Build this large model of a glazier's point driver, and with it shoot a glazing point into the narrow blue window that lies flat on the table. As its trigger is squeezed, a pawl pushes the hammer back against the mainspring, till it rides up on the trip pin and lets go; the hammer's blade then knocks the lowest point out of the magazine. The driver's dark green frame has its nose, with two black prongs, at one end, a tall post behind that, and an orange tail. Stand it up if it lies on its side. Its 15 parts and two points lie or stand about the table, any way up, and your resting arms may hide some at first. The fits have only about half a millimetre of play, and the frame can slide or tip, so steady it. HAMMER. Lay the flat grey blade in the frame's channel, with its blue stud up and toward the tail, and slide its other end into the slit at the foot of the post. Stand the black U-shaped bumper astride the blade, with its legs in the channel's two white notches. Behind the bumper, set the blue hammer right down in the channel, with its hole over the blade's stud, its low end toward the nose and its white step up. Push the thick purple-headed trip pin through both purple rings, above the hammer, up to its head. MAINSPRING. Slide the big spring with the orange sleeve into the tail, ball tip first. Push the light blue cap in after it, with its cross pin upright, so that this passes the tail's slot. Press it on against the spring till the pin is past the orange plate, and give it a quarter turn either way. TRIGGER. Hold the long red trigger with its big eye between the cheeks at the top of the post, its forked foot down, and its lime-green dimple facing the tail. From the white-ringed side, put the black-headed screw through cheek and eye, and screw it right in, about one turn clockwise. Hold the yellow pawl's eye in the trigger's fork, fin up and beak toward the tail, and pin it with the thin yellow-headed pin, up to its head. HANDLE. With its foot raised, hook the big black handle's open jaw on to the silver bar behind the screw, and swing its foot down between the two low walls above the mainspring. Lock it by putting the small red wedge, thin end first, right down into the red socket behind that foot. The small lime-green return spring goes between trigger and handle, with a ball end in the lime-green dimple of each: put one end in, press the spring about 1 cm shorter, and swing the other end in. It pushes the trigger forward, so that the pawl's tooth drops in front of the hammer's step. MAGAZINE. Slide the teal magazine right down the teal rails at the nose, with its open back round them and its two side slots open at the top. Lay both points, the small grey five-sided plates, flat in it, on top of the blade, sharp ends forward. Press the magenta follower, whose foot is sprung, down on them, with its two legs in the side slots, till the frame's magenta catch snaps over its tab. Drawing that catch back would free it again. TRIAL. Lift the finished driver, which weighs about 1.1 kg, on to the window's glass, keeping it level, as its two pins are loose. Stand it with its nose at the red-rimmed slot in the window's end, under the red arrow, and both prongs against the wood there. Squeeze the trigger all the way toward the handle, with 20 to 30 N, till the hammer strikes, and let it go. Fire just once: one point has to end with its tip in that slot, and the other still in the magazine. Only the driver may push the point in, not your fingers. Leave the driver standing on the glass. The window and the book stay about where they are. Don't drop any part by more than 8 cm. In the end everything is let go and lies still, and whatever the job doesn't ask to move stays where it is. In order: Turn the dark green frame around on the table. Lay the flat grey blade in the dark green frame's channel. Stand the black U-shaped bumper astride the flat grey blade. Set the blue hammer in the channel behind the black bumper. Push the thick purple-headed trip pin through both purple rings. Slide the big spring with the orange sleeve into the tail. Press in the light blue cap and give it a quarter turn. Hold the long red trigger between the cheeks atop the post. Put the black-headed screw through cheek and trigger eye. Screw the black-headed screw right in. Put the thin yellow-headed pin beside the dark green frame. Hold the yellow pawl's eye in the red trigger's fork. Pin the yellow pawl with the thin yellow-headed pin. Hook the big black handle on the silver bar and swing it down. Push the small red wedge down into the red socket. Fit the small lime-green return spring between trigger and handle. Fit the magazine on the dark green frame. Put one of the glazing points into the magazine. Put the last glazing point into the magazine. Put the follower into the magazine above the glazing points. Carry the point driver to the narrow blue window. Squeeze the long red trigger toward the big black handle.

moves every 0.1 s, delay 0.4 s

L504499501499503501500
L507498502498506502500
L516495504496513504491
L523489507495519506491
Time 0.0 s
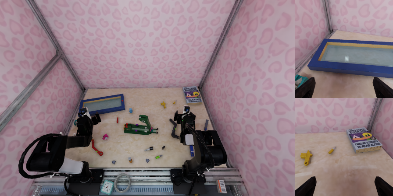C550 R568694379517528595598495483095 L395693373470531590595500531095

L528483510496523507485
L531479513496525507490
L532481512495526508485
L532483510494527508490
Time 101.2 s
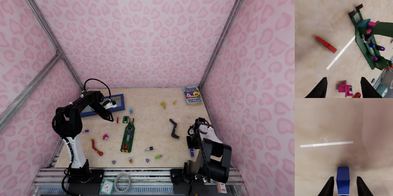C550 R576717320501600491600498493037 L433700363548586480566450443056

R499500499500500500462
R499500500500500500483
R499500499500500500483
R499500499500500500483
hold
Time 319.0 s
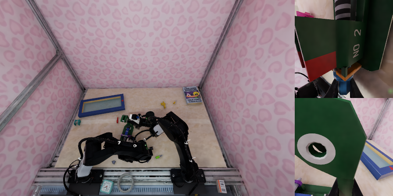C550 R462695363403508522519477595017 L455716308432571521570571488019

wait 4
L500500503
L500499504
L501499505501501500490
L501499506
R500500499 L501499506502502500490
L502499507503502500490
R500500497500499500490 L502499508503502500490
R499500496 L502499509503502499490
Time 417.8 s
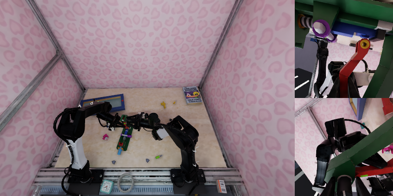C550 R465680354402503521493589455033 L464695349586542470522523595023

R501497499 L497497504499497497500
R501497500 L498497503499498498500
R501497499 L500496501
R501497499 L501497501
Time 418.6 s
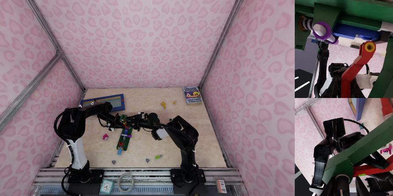C550 R465681354402503520494590456033 L464695350586541471521524595022

R501498499
hold
hold
R501502500
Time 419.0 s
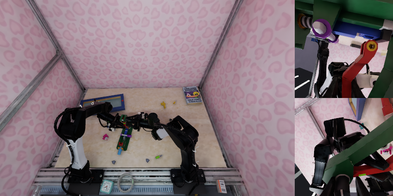C550 R465680354402503520493590457033 L464695350587540471521524595022

R501502500
R501502500
R505502499 L495498501
R510502499 L491497503
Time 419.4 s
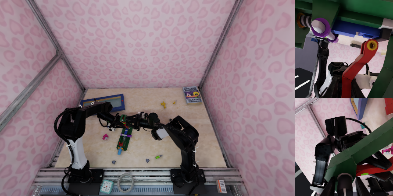C550 R465680354402502520493590457033 L464695350587540471521524595022

R519501498 L483494505
R526500499500501500500 L477493506
R529501504501502497500 L473496502504503502500
R527503507502503494500 L472500498506506504500
R526508514502504487500 L470507492511510508500
R528517519501505481500 L467512491515513510500
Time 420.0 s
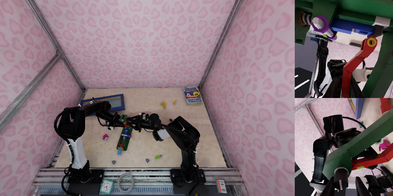C550 R470680352402503520494590456033 L460692353588539473519523595022

R531526524499506475500 L471514490518515512500
R533531527498506472500 L475512491521516512500
R523527519497504478500 L484508492517514510500
R525529518497504477500 L489503493518514510500
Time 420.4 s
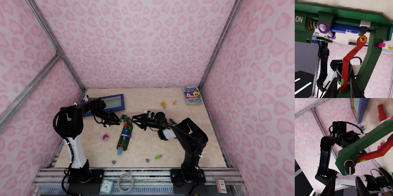C550 R479678356404508525497592461033 L452692354586544473522515596022

R528531520497506475500 L492501494521515511500
R524524519498505479500 L494500495518512509500
R529521522499507477500 L494501496520513510500
R532523522499507475500 L494504495521514511500
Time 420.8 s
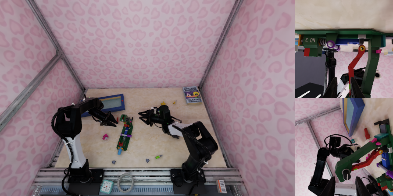C550 R487681363408524531512592463033 L447695353580553471531505595022

R527520518499506479500 L495505495517512510500
R531521520499507478500 L494504497520512510500
R534524520498507476500 L493505498522513511500
R528520517498506480500 L493505498518511509500
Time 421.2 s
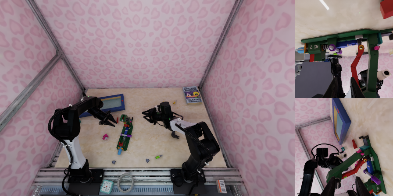C550 R495687369417543536529588462033 L445694352572563473541492591022

R532522521498507478500 L493504500520513510500
R534529521497508475500 L493504502522514511500
R529528518496507478500 L494505500519512510500
R534529519496507477500 L494503501521512510500
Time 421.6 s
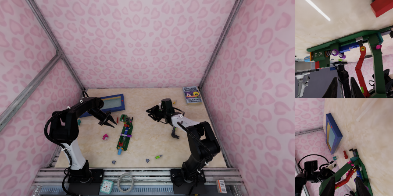C550 R503688376428555543542583463033 L445695351566571476550482585022

R538530521496508475500 L492503503524513510500
R532527518496507479500 L493504504520511509500
R535527519496508477500 L493503506522512510500
R538528519496508475500 L493503507524513511500
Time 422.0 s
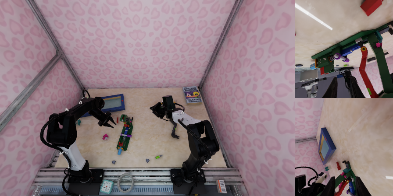C550 R510691382442565548553576462033 L444695350559578480559475577022

R532525517496507478500 L494503505521511510500
R537525519497508477500 L493501507523512510500
R540527520496509475500 L492501509525513511500
R534524516496507479500 L493503508521511510500
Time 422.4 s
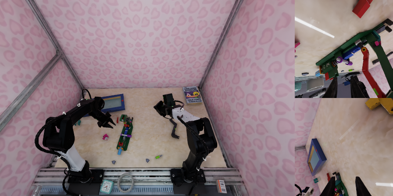C550 R518694388458574553564565460033 L443696349553584487568468566022

R537524518496508477500 L493501509523512510500
R541525518496509474500 L493501511526512511500
R535522516496508478500 L493500510522510509500
R539523517497509477500 L494498512524511510500
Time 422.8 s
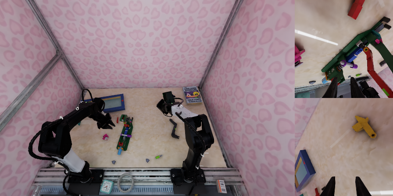C550 R526698395475579556572554456033 L442696347547588494576464554022

R543524518497509475500 L493498515526512511500
R536521515496508479500 L494500512523511510500
R539521517497509477500 L494498513525511510500
R541520517497509475500 L494497516526512510500
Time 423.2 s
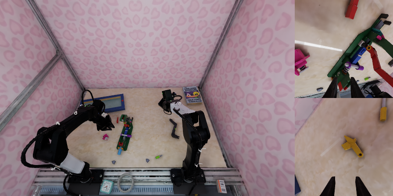C550 R533701401493581559578541453033 L441697347542591503582461542022

R536518515497508478500 L494496515524510509500
R536519514497509479500 L495495517524510509500
R534517513498508480500 L495494518523509509500
R533515514498508481500 L495495516523509509500
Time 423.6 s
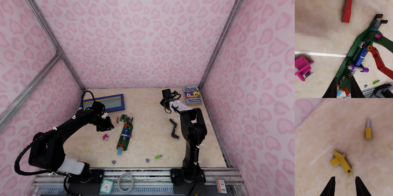C550 R542704407511579560581527449033 L440698346536592512588462528022

R530514513498508482500 L496494516521508508500
R524512508498507486500 L496493517518505506500
R521511506498506488500 L497492518519506506500
R520511505498505489500 L497493517521506507500
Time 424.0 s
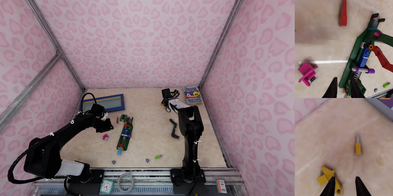C550 R549707411526576559582515445033 L439699345533592520592464516022

R520512506497505489500 L496493515522507507500
R520513506497506489500 L497491516522507507500
R518513504497505491500 L497490518520506506500
R515512501497505492500 L497490519523508508500
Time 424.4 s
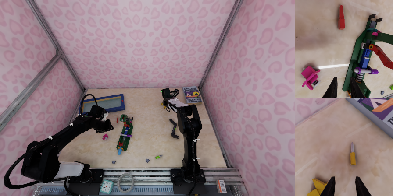C550 R552708414534573559581509443033 L438699346532591525593465508022

R513511499497504494500 L496490518527510509500
R512512499496504494500 L495490517531512511500
R512512498496504495500 L495487519534513511500
R512512498496504495500 L496485522532512510500
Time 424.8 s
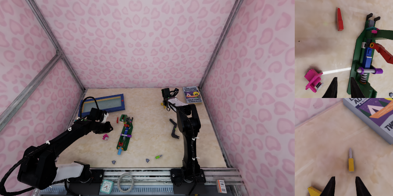C550 R554708416538571559581505441033 L437700345530590532595468499022

R510512497496503496500 L497483523529510509500
R507508496497502497500 L498482524523506506500
R503504497498501498500 L499482522519503505500
L499483520517501503500
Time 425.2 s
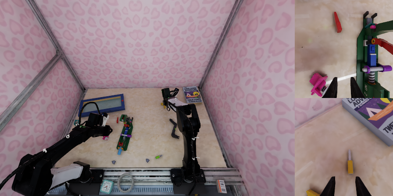C550 R556709416541570559580503440033 L436702343529585543596476482022

L499485518515500503500
L499485517514500503500
L499485517514500503500
L499486516512500502500
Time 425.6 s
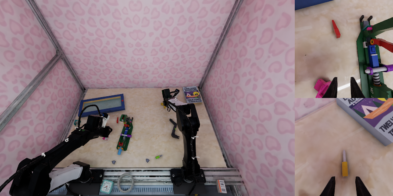C550 R558711415544570556579500439033 L436701345529582549595481475022

L500489514510500500500
L501491511507499500500
L501494508505499499500
L501495505503500499500
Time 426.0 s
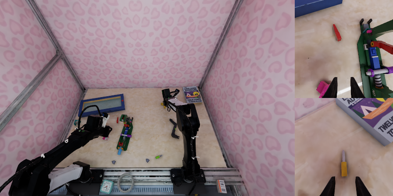C550 R558711415544570556579499438033 L435700346527580553595485474022

L501498502
hold
hold
hold
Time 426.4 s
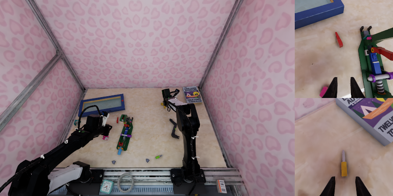C550 R558711415544570556579499438033 L435698349527577558595487473022

R500502501499499501500
R501505502499498501500
R501509505499497501500
R503511507499496502500
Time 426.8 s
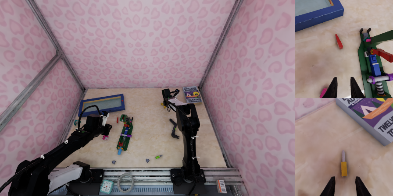C550 R558711415544570556579499438033 L435698350527576559595487473022

R503509508500496502500
R503506510501497502500
R501503511502498503500
R500503512503498503500
R501503511503498503500
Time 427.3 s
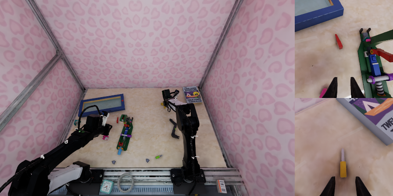C550 R559715415544572554580496440033 L436698350527576559595487473022

R502503511503499503500
R502502511503499502500
R500500510503499502500
R499498507502499502500
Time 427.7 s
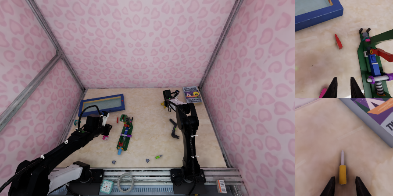C550 R560717417543572555581496441033 L436698349527576559595487473022

R499498505502499503500
R499498505502499503500
R499499504502499502500
R500498504
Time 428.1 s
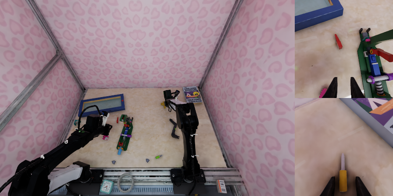C550 R560718418543571555581497441033 L436698349527576559595487473022

R499498503
R499499502
hold
hold
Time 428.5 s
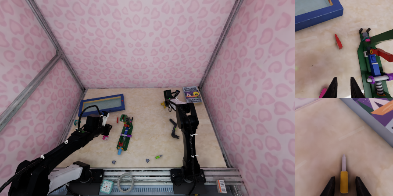C550 R560718419542571556581498441033 L436698349527576559595487473022

hold
hold
R500500499499500500466
R500500499499500500466
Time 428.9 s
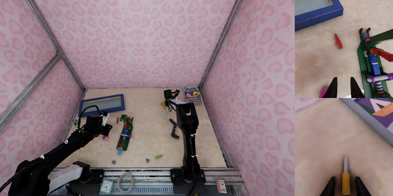C550 R560718420541571557581499442033 L436698349527576559595487473022

R501500499500500500487
R501500499500500500491
R500500499499500500491
R500500499500500500491
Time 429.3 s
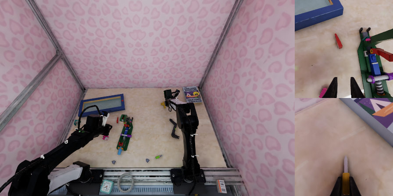C550 R560718420541571557581499442010 L436698349527576558595487473022

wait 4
R500494499
R500487499
R494477494500497500491
R489468490500494500491
R479468479500487500491
R473471470501483500491
R472478473502483500491
R467483477504481501491
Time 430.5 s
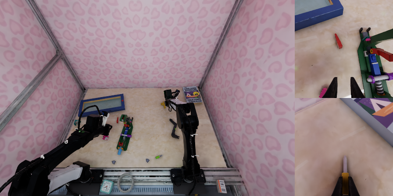C550 R560717419541572556582498443010 L436698349527576558595487473022

R466485478505479501491
R469485478505481501491
R467481479506480502491
R465479479507479502491
